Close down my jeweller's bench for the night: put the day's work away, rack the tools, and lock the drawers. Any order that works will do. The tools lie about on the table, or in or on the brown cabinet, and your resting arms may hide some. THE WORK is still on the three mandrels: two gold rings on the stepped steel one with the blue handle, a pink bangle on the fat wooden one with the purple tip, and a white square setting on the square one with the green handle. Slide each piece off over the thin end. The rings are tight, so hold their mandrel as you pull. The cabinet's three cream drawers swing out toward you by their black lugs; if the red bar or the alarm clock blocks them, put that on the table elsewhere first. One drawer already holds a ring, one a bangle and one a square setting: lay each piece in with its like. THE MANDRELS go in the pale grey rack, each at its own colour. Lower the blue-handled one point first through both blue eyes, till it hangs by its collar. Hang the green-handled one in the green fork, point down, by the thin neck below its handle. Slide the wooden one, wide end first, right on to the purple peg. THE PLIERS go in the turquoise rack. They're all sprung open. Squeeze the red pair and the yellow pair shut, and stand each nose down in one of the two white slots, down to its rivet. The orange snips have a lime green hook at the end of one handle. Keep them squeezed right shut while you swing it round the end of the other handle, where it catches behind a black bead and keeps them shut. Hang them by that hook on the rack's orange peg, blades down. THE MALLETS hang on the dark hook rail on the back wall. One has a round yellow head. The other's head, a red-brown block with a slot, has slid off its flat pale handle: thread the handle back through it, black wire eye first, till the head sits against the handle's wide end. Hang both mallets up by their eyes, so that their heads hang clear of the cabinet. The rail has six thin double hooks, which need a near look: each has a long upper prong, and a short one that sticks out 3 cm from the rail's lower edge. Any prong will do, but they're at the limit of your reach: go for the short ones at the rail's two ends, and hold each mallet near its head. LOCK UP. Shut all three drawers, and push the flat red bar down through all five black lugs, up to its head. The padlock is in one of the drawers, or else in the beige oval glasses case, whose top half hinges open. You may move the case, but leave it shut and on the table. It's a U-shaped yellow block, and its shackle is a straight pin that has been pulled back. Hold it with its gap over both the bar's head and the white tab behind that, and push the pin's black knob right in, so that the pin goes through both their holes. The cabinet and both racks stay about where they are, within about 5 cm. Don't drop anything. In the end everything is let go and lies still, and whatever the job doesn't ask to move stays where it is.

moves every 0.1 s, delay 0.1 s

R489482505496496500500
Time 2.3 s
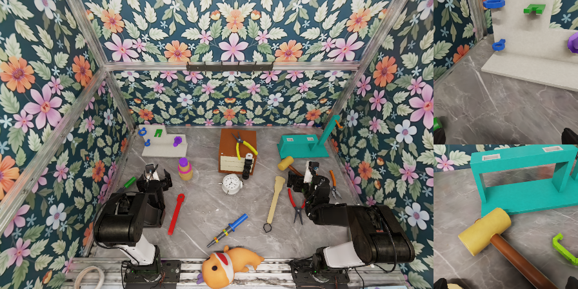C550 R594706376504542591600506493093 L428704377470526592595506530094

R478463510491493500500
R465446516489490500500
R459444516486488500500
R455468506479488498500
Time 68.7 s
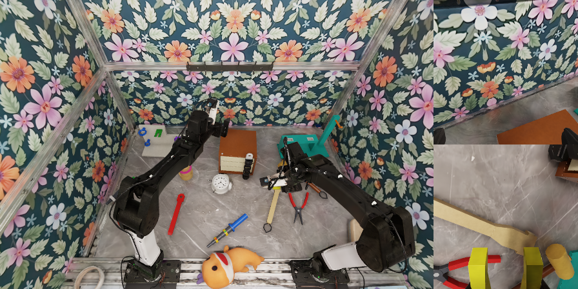C550 R568694358491595529488470595043 L507650413545522586588501453094

R508478524510515515490 L549499503499511501500
R509478524510515515490 L549500502499511501500
R509476525511514515490 L549502502499511501500
R509475526512514515490 L550504500499512501500
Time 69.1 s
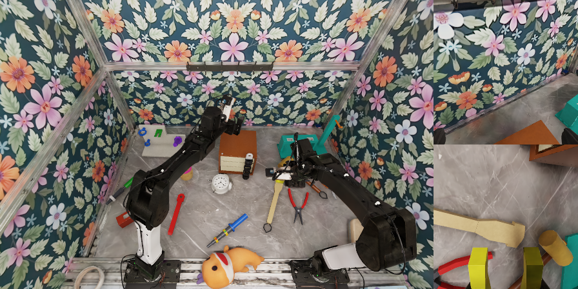C550 R572693363486593534505466594043 L522648414554522581583501445094

R508474526512514514490 L550505500499512501500
R509473527513514514490 L550507499499511501500
R509472528513514515490 L550508498499511501500
R510471529513514515490 L550509497499511501500
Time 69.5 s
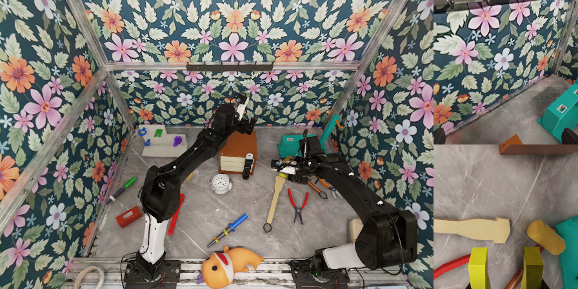C550 R576691368483590541522463590043 L537648414562521576577500436094

R511470529514514515490 L550511497499511501500
R510470530514514515490 L549513497500511501500
R511470531514514515490 L548516496500511502500
R511470531514514515490 L548518496499511502500
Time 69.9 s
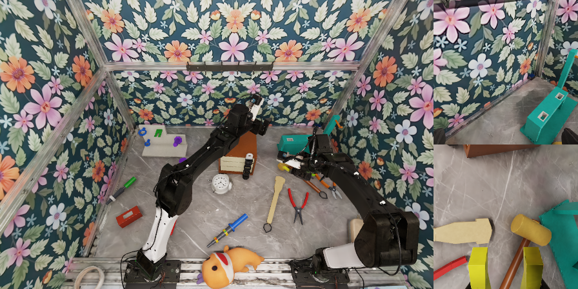C550 R581688374480585549539461583043 L552650413569520569571500429094

R512470532514513515490 L549519496499511502500
R512470533514513514490 L548519496499511502500
R515469537515515516490 L533518496499508502500
R518465540517517517490 L518516496498506503500
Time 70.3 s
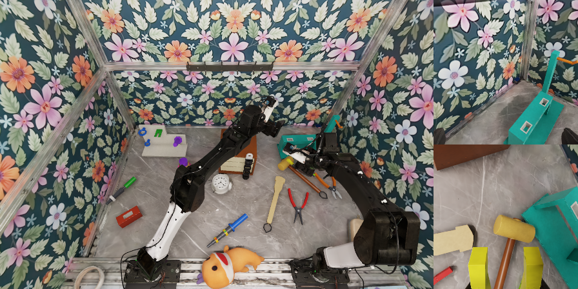C550 R585686379479580556554462575043 L566653413576518563564500423094

R522461544519518519490 L507513496498503503500
R523458546520518519490 L504506498499502502500
R524456548521518520490 L503504499
R524454548522518520490 L503504499
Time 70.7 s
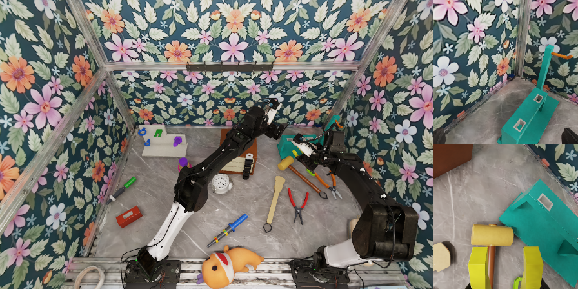C550 R593683388480572566573466559043 L567655412576521561563499422094

R525450549524517519490 L503505500
R526447549525517519490 L503507500
R527445550526517519490 L502507500
R529443550526516518490 L501504500
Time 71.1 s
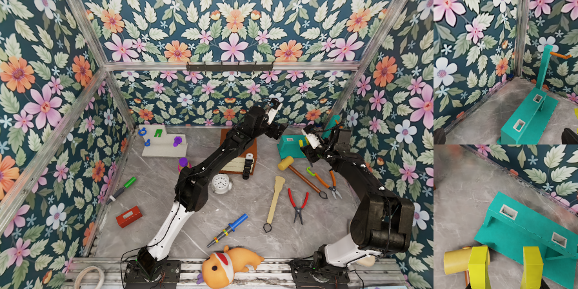C550 R600680399482561578588475540043 L567656412577522560562500421094

R530442550527516518490
R532440549528515517490
R523445537524511513490 L500498500
R524445535524510512490 L500498500
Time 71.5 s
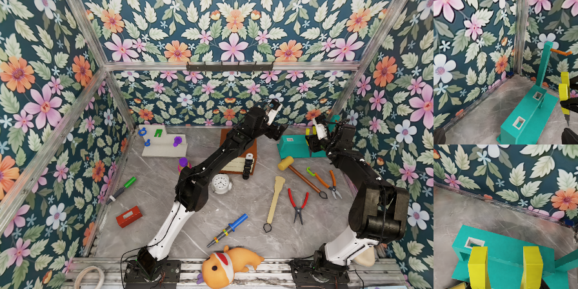C550 R608676410487548587596485522043 L567656412577522560562500421094

R524444534524510511490
R524446533524510509490 L500498500
R524451530523509508490
R523454526521508507490
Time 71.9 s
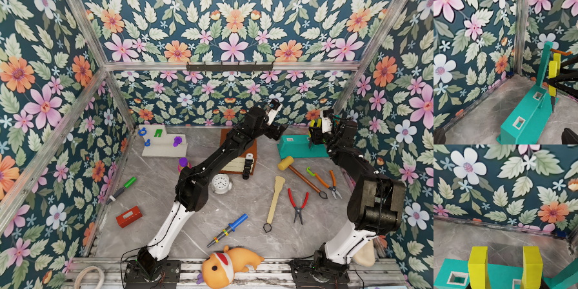C550 R612672418490537592599494513043 L567656412577522560562500421094

R522455523520508506490 L500498500
R519456519519507504490 L500498500
R515460513517505502490 L500498500
R512464510516503500490
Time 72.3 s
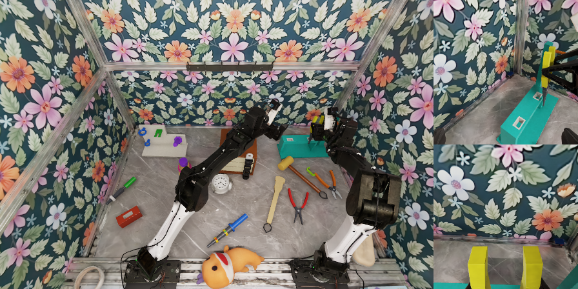C550 R615671422493531595600500508043 L567656412577522560562500421094

R511468508514503499490
R510473507513502499490
R510478506512502499490
R510481505511502498490
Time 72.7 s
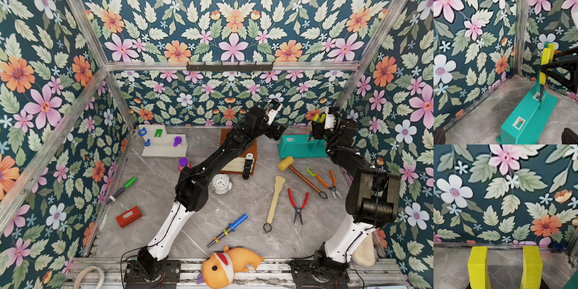C550 R616670423493528596600501507043 L567656412577522560562500421094

R509481505511502498490
R509480505510502498490
R509480505510502498490
R509480505510502498490
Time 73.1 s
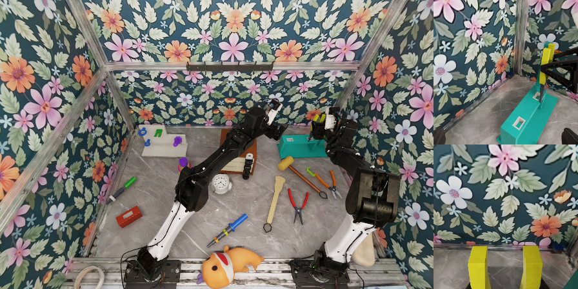C550 R616670423493527596600501507043 L567656412577522560562500421094

R509480505510502498490
R509480505510502498490
R508480505510502497490
R507480504509502497490
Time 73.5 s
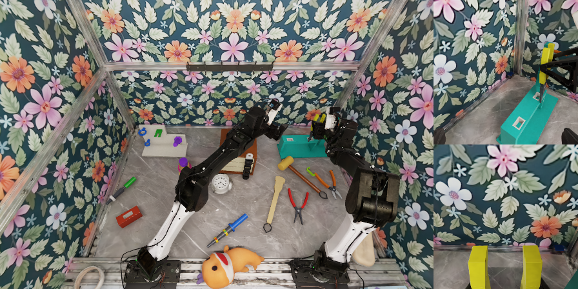C550 R616670424493526596600502506043 L567656412577522560562500421094

R507480503508502497490
R506481502508501497490
R504482502507501497490
R499490501503500498490
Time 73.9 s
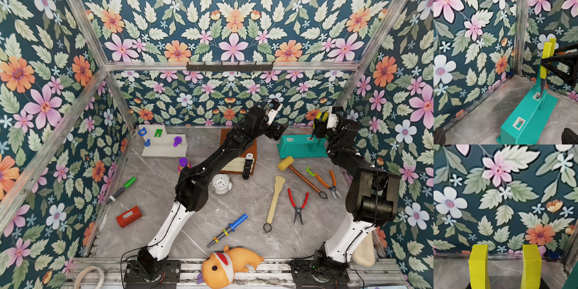C550 R620665425497518598600499503043 L567656412577522560562500421094

R494500500
R494503499497498501490
R495504499497498501490
R496504499497498501490
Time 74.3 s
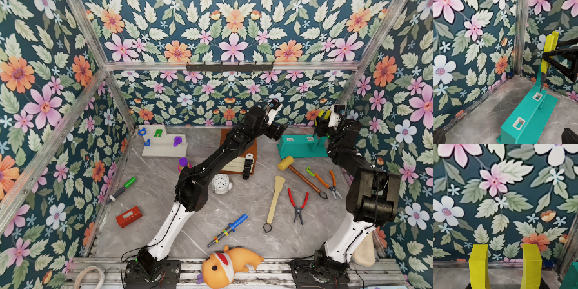C550 R620665425498517599600498503043 L567656412577522560562500421094

R496503499497499501490
R497502499
R497499500
R497496500
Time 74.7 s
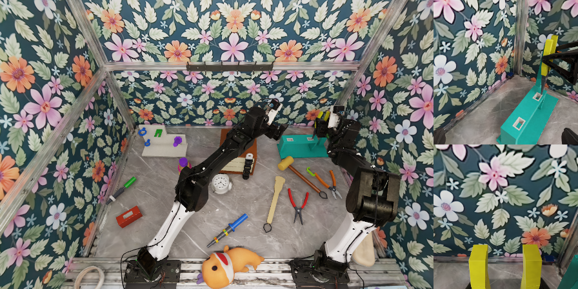C550 R620667425497520598600499503043 L567656412577522560562500421094

R497494500
R498493500
R498493500
R499494500
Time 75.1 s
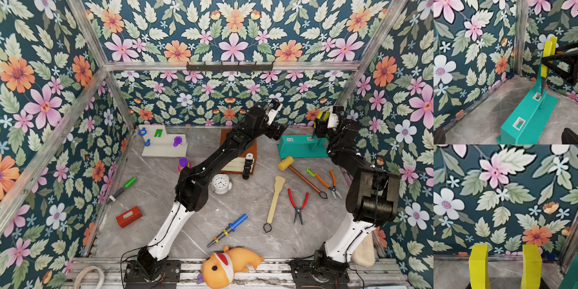C550 R619667425497521598600499503043 L567656412577522560562500421094

R499495500
R499495500
R500496500
R500496499
R500496499
R500496499
R500497500
hold
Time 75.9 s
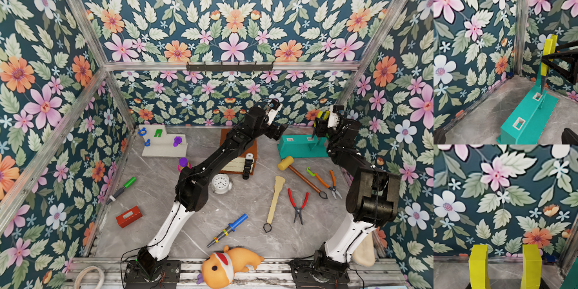C550 R619666425497520598600498504043 L567656412577522560562500421094

hold
hold
R500498500503500500490
R500495499506500500490
R500496499506500500490
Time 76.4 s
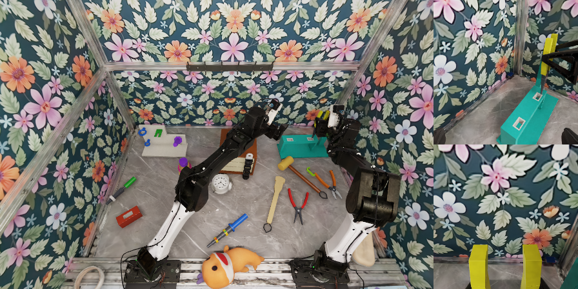C550 R619664425497517598600498504043 L567656412577522560562500421094

R500501498504500501490
R500508498
R500512497
R500513497498500502490
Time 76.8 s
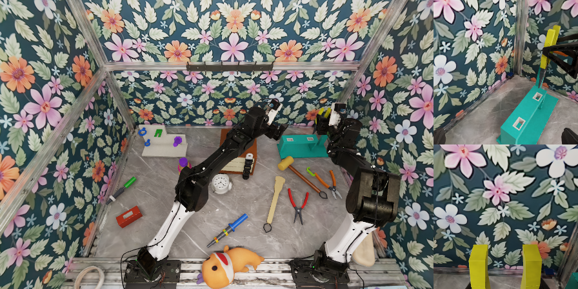C550 R619661425497512599600496504043 L567656412577522560562500421094

R500514497497500502490
R500513498497500502490
R501508499
R501505500
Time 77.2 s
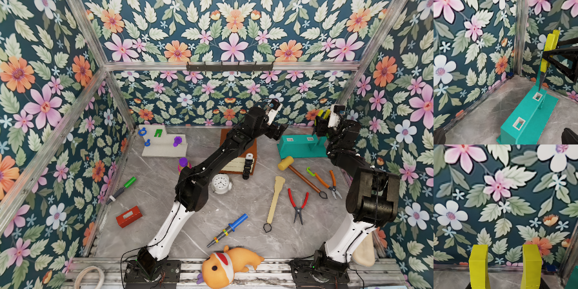C550 R619664425496513599600498504043 L567656412577522560562500421094

R501503500
R501503500
R501503500
R501503500
R501502500
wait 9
R500505500
R500508501
R500511501
R500511501501500500490
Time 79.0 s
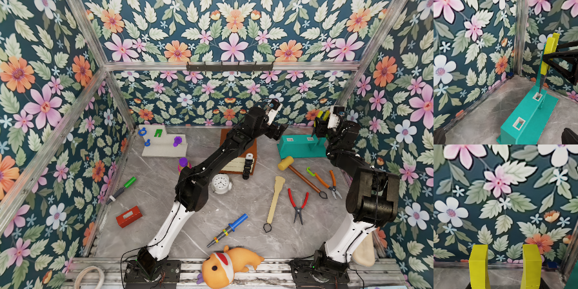C550 R618665424496515599600499504043 L567656412577522560562500421094

R501509502
R501510503
R501511503
R501510503
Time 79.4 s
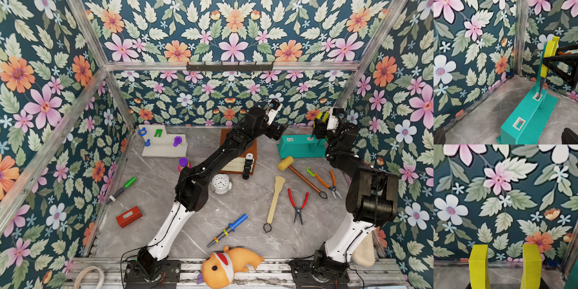C550 R618667424496514599600499504043 L567656412577522560562500421094

R501512503501500500490
R501512503
R501511503
R501509502
